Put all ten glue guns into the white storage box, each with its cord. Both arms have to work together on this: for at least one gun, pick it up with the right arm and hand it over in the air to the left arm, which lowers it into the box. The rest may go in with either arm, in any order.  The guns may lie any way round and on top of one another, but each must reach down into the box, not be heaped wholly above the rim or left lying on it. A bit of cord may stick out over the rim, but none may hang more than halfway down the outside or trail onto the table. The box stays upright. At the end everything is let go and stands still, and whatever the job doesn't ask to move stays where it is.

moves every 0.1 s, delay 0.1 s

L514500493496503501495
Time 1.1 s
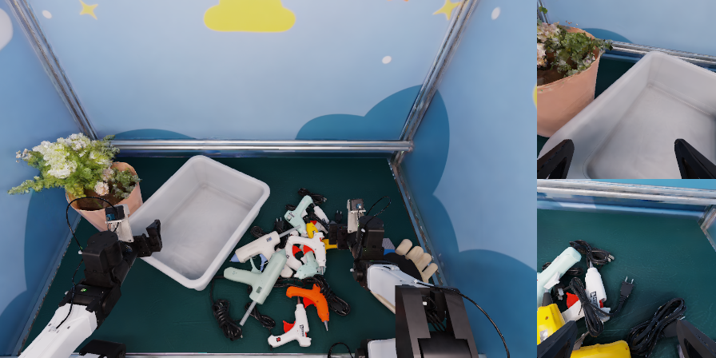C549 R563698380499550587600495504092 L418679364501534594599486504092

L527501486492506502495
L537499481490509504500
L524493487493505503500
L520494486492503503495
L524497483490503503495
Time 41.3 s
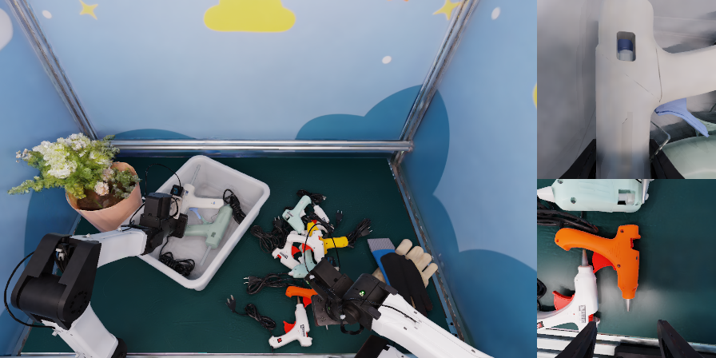C549 R542706315498597525599499512056 L431710390505570572596516478042

R497533514504499504500 L500500500500500500516
R491524519506499506500 L500501499500500500514
R489521519506498506500 L500491508504499500500
R489514517505498505500 L502475509505499500500
R490508516504499505500 L504460508505499499500
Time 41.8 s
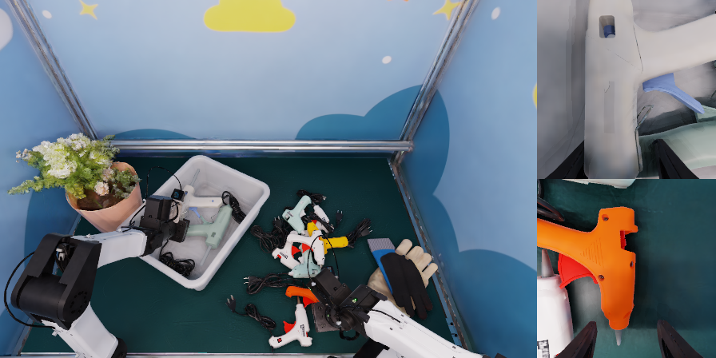C549 R543718317497597525599500513056 L431713387505574567596515476057

R490504515504500504500 L506446507505499499500
R492502512504500504500 L506447509508499499500
R494501509503500503500 L504443507510500498500
R495500507502500502500 L500445501509501497500
R495500507 L499440497509502496500
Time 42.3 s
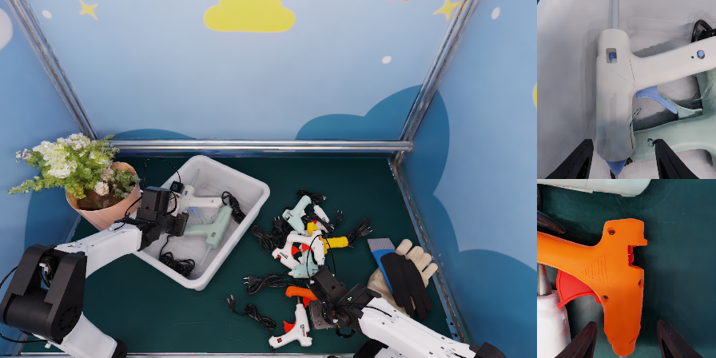C549 R542720320495596527599501513056 L432702385507574566595515474057

R496500507 L500444503510501496500
R496498506502501502500 L499443503511502496500
R496498506502501502500 L496444501510502496500
R497498505 L494438497510502495500
R497498505 L496443501511501496500
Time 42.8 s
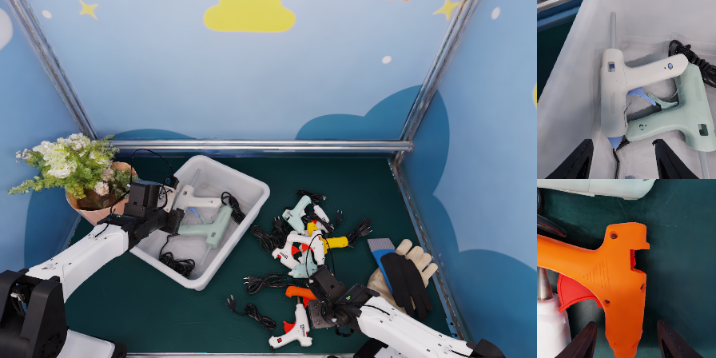C549 R541721320495596527599501514056 L432690382513572568595511470057

R498498504 L497442500511502496500
R498499503 L497443498510503496500
R499499502 L495438495510503495500
L496444498511502496500
L497444494511503496500
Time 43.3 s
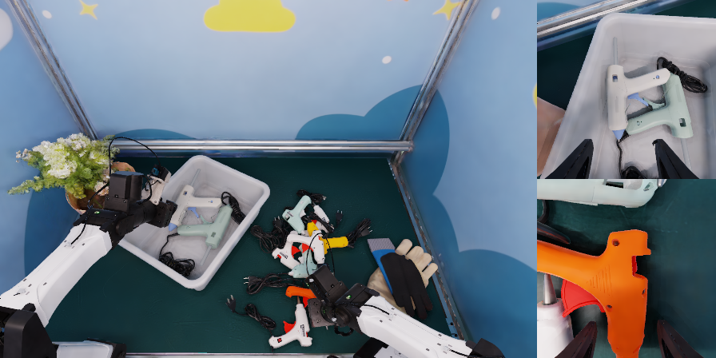C549 R541720321494596528599502513056 L431673378520567571594508467057

L496446490510503496500
L494440487510503496500
L496445492511502497500
L495448486511503496500
L494454479510503496500
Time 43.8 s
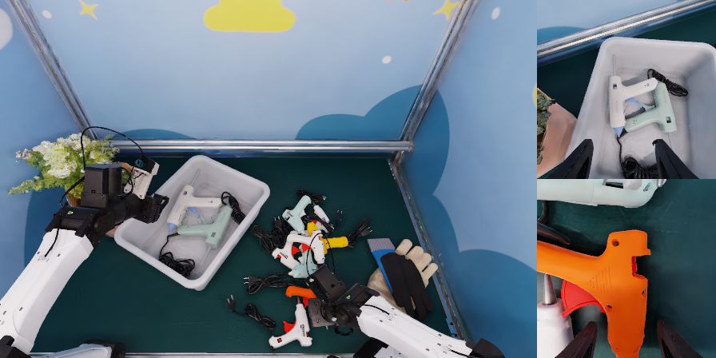C549 R541720321494596528599502513056 L431661373526564573593505463057

L491452472510504496500
L494455479511503497500
R499499500500500500460 L495459476511504497514
R499499500500500500460 L494466471510504496514
R499499500500500500464 L491468464510504496508
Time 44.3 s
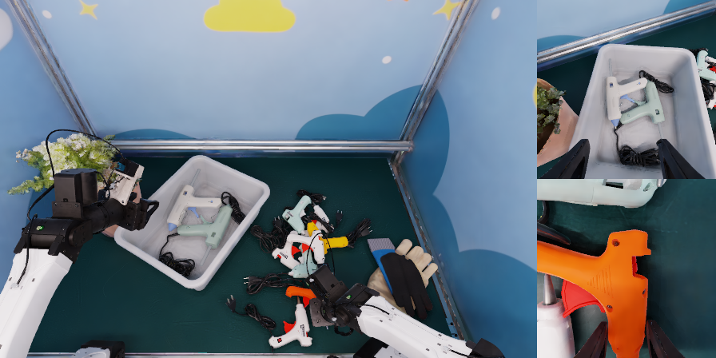C549 R541720321494596528599502513032 L427652362532560574591501460070

R500499500500500500469 L494473472510504497500
R500499500500500500469 L496481470509505497510
R500499501500500500469 L495490467507505497510
L493492463507505497506
L497488470508505498500
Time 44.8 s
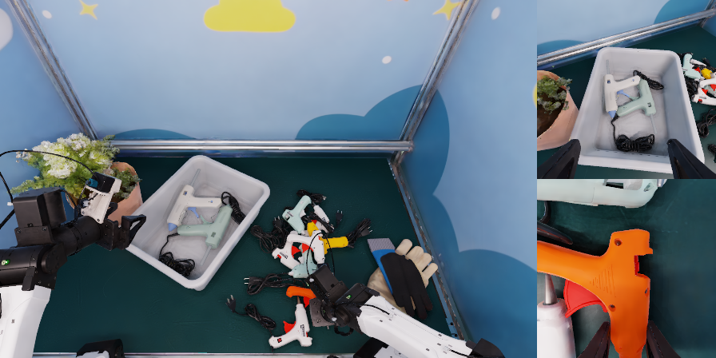C549 R541720321494596528599502513032 L422648348536553577591499458080

L500487474508507498511
L501490478507507499510
L499492480506506499505
L502492481506506500500
L504491483506506500500
